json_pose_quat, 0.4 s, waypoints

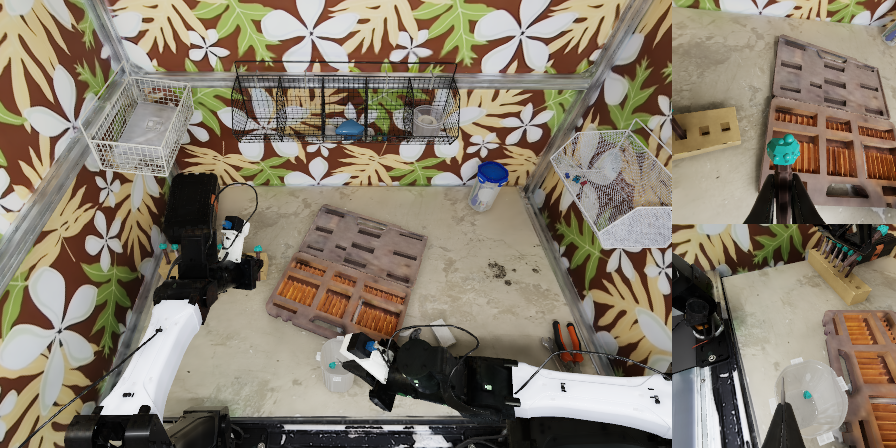R 103 38 193, 31 81 -50, 93 -36 0, 2. L 332 242 182, 66 -39 -64, -26 -92 28, 10. Camera -116 60 885, 63 0 -78, 0 -100 0
{"right": {"position": [0.103, 0.038, 0.193], "rotation": [0.281, -0.714, -0.492, -0.411], "gripper": 0.002}, "left": {"position": [0.332, 0.242, 0.182], "rotation": [0.185, 0.904, -0.068, 0.379], "gripper": 0.010}}

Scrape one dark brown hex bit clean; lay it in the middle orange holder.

{"right": {"rotation": [0.281, -0.714, -0.492, -0.410], "gripper": 0.000}, "left": {"position": [0.209, 0.177, 0.191], "rotation": [0.348, 0.923, -0.116, 0.116], "gripper": 0.000}}
